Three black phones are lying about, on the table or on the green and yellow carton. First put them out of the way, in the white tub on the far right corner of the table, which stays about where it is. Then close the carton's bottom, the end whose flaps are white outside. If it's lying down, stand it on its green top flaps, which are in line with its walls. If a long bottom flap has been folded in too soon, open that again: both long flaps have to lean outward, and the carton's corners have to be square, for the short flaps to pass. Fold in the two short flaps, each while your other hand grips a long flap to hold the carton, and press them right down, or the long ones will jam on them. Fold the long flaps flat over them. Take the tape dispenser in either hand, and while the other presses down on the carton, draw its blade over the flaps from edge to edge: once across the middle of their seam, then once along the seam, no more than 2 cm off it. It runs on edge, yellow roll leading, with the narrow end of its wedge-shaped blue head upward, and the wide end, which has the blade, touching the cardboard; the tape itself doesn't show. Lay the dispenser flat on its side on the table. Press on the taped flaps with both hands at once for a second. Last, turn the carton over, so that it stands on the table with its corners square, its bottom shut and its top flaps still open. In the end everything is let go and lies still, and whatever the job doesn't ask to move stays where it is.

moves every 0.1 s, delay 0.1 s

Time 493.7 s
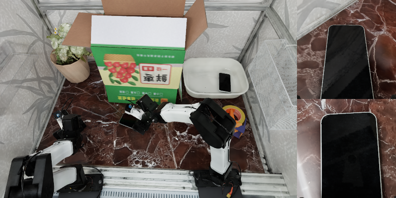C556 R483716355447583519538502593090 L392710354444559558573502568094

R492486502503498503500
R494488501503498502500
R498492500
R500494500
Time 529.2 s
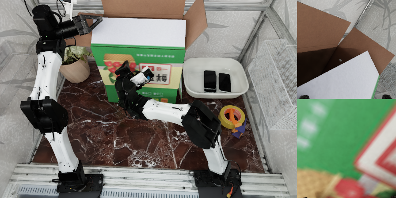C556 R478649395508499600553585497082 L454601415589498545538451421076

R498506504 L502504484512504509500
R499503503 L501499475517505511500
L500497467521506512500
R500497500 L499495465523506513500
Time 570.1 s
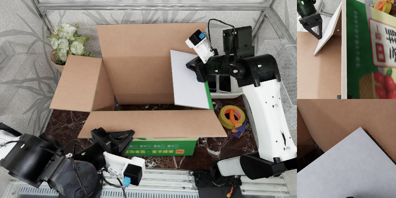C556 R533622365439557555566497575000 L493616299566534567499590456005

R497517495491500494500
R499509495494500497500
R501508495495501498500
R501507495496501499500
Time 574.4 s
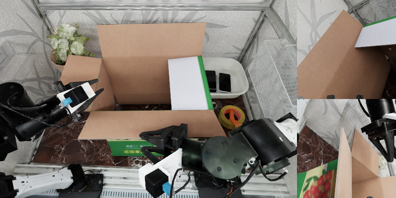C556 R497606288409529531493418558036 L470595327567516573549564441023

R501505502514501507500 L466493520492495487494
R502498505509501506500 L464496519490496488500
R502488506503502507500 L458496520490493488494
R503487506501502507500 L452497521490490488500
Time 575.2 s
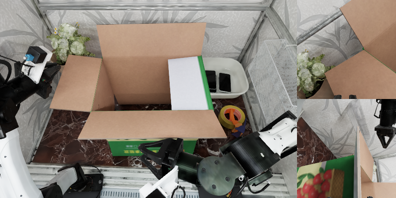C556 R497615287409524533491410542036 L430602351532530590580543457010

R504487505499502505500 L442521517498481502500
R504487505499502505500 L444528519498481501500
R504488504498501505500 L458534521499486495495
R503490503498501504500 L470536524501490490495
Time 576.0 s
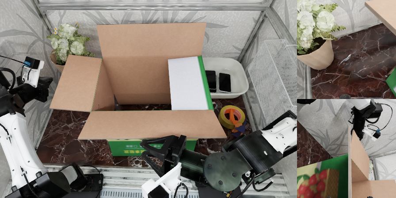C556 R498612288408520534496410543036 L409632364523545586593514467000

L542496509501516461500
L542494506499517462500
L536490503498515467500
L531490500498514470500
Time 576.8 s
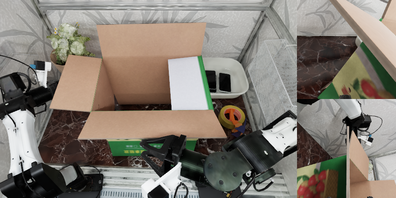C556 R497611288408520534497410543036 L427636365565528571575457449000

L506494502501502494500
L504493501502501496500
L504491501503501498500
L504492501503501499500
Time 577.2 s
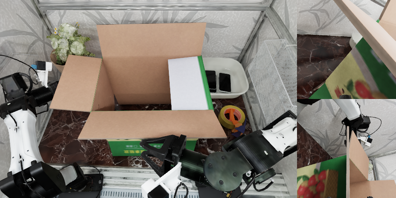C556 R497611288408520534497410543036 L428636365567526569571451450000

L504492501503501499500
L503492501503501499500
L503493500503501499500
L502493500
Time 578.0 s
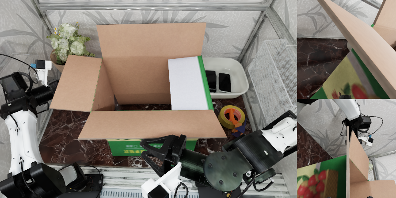C556 R497611288408520534497410543036 L429634365568523569570451447000

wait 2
R505506508502505497500
R510510515503510495500
R518515525505518491500
R524517532506523489500
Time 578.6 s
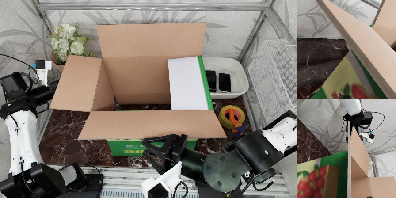C556 R499613290410522538496410542036 L429634365568523569570451447000

R526517532505524489494
R526518531505524489494
R519514523503518492495
R513510516502513495500
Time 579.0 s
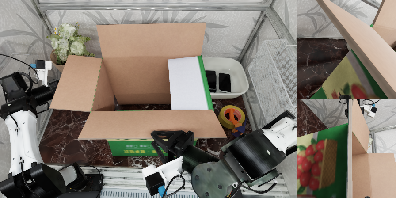C556 R505616297422530556495409541031 L429634365568523569570451447000

R508506509501507498500
R505502506501504500500
R503500504501503500485
R502499504502503500485
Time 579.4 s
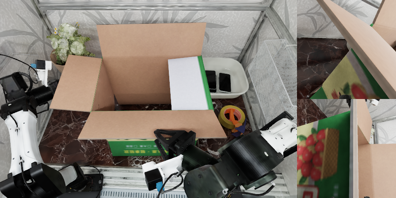C556 R506618298427532560495409542027 L429634365568523569570451447000

R502499504502503500492
R502500504502502500500
R502500503502502500500
R502500503502502500500
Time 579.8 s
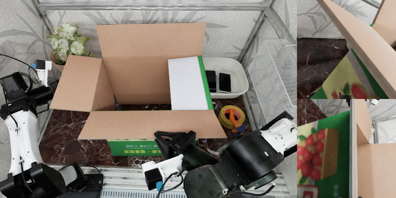C556 R506618298427532560495410542016 L429634365568523569570451447000

R502500503502502500484
R501501502502502499484
R501501501
R501502501
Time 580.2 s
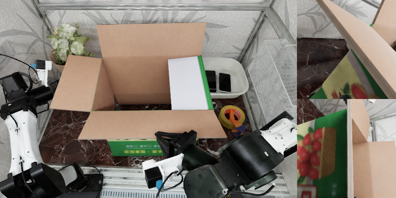C556 R507617299428531562498409542005 L429634365568523569570451447000

R501502501
R501502500
R501502500
R501502500
R501502501
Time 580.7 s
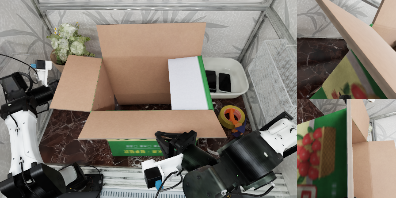C556 R507617299428531562498409542005 L429634365568523569570451447000

R501502501
R501502501
R501502500
R501502500
hold
L504493499502505497500
L507486497504509495500
L509474497505512493500
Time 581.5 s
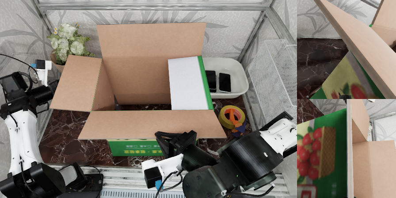C556 R507617299428531563498409542005 L429633365570522568569451446000

L510465498506513492500
L512462500503509494500
L514464502500504495500
L520469502496500498500
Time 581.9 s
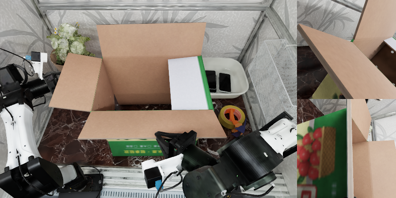C556 R507617299428531563498409542005 L431623366576515563561451438000

L525474502493497500500
L529480503490495505500
L530486503487494507500
L532493504485493510500
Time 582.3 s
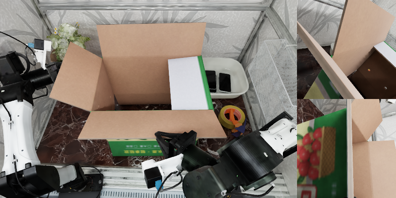C556 R507617299428531563498409542005 L440612366577519561561452437000

L531500506484493511500
L532507506483492512500
L532511507484492512500
L532519506485493512500
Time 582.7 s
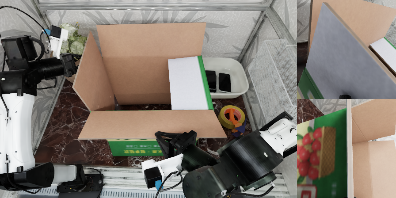C556 R507617299428531563498409542005 L454607366574533559567456440000

L531524506485493512500
L527534504484494514500
L525540503483494515500
L519545501482495517500
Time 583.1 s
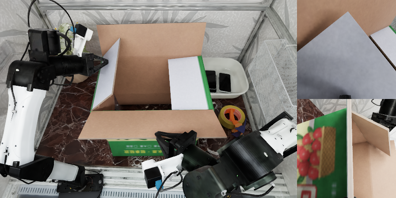C556 R507617299428531563498409542004 L468612365569548554572459444000

L515547500481496519500
L509536501485497515500
L507526501489499510500
L501517500493498506500
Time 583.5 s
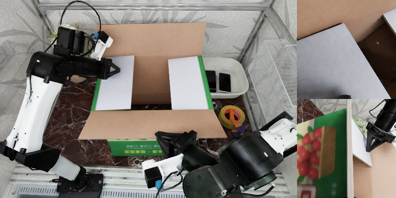C556 R507617299428531563498409542004 L475622365562564546577463448000

L499509500496498504500
L498507500497498503500
L498506500498498502500
L499506501498498502500
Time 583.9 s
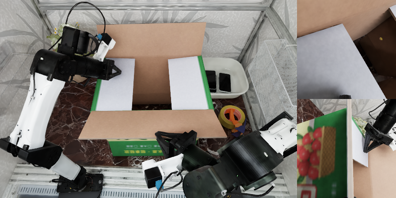C556 R507617299428531563498409542004 L476625365559568543579463450000

L499506501
L499506501
L499505501
L499505501
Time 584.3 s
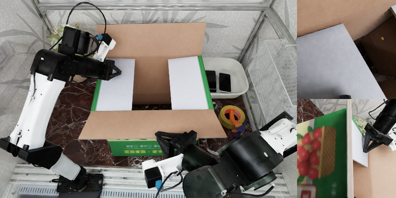C556 R507617299428531563497409542004 L476625365558569544579464451000

L500504501
L500504500
L500503500
L500502500
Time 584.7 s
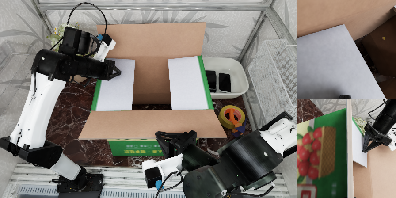C556 R507617299428531563497409541004 L476626365557570543580464452000

hold
hold
L505491504504501495500
L510482509509502491500
L515471511512503486500
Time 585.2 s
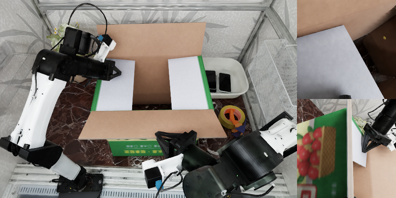C556 R507617299428531563497409541004 L476627366557570543580464452000

L517459511516505483500
L505452512518507487500
L493451515517508493500
L465453519522499502500
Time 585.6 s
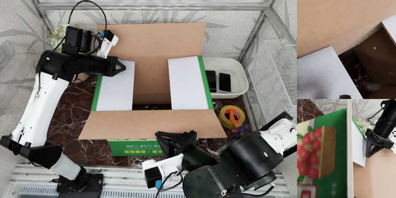C556 R507617299428531563497409541004 L479621370565560546575459447000

L445461522525491509500
L432477514523481513500
L426475510524474513500
L436477511521477506500
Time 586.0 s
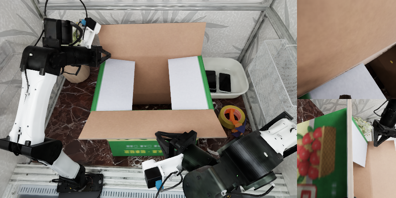C556 R507617299428531563497409541004 L466615378558556559581470449000

L446479518519482499500
L465489535512496488500
L481498547507507480500
L501495552506520474500
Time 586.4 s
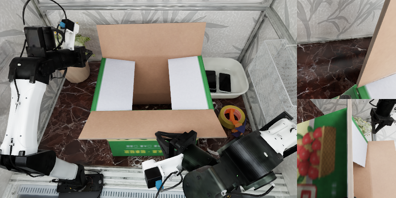C556 R507617299428531563497409541004 L447616385543549576590475465000

L516494551506529471500
L530485540509535473500
L537470529515537476500
L542460514519536481500
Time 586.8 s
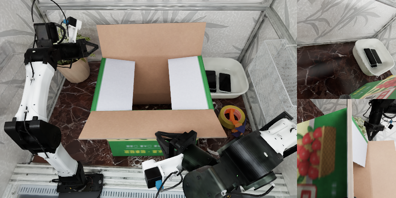C556 R507617299428531563497409541004 L449624404569538562571449452000

L542457505520534484500
L537463499518527489500
L533471497515522492500
L521477492511514496500
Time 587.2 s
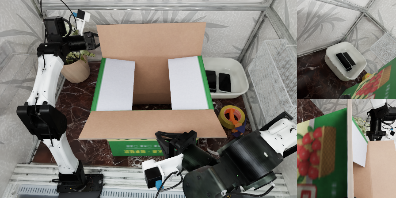C556 R507617299428531563497409541004 L460619408588520543547445430000

L511479489509508498500
L505477477507505499500
L504474466505503499500
L504473453503503501500
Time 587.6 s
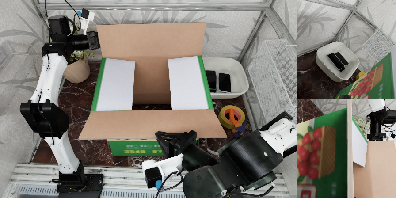C556 R507617299428531563497409541004 L463619407591517538540445427000

L504467444503503502500
L504472439503503506500
L503484439500502510500
R500500501499500501514 L503498442499503512500
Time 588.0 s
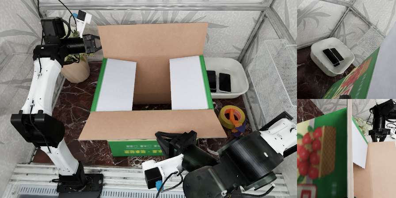C556 R507617299428531562497409541004 L464613394591520537542445428000

R499500500499500501505 L502505444499503514500
R499497501498501504517 L503510446500503515500
R498487502494504512511 L503513447500504516500
R500481506492507516530 L502517457499503515500
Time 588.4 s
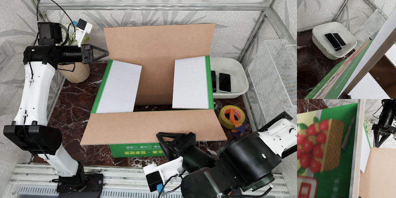C556 R508621299430535562485408535019 L463617381587534535548447430000

R503477509491511520522 L500520467498502514500
R506471513489514525533 L499519479498501510500
R508465517488517528522 L498514487498501507500
R507461518488516530532 L498511490497500505500
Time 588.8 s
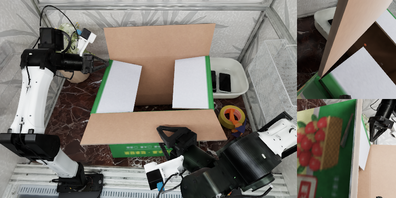C556 R509620300431534564489408537060 L464622374584544533553452430000

R506460517488516529521 L499512492495500504500
R503456518489512526518 L499511492495500503500
R500450519489509524508 L499511491495500503500
R500448527491509521500 L499511492495500503500
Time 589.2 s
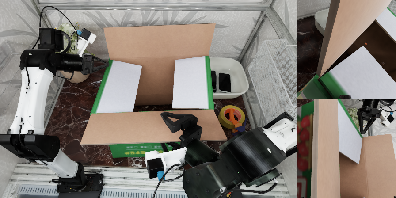C556 R511614304434529569502409541091 L464622373583544533553454429000

R498448530492509519500 L499511492494500503500
R497452536494514518500 L499511491494500503500
R499454541495518519500 L499511491494500503500
R498461544495519518500 L499511492494499503500
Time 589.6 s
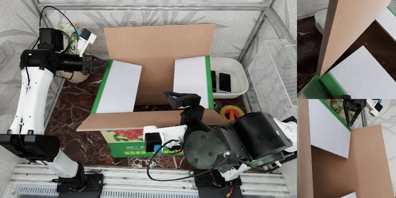C556 R511606312438529573508410543093 L464622373583544533553454428000

R497467545495519518500 L499511492494499502500
R494476544493514517500 L499511492493499502500
R491482542491509515500 L499511491493499502500
R490489541489505514500 L499511492493499502500
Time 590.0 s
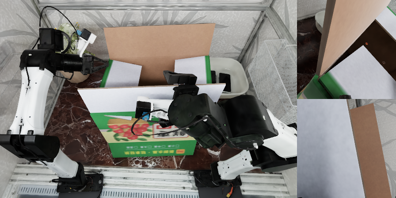C556 R511603328454533582515411544093 L464622373583544534553455428000

R489492539488503513500 L500511492493499502500
R490501536488502511500 L499511491493499502500
R491506534488502510500 L499511492493499502500
R493514530486503506500 L499511492493499502500
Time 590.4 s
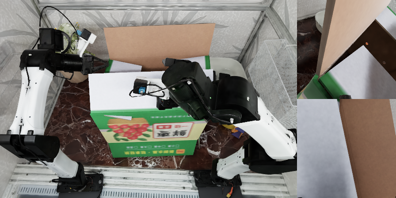C556 R511607341459545580516418555093 L464622373583544534553455428000

R493520528484504504500 L499511492493499502500
R493519525485504503500 L500511491493499502500
R494516521487505503500 L499511492493499502500
R495503515493505506500 L499511492493499502500
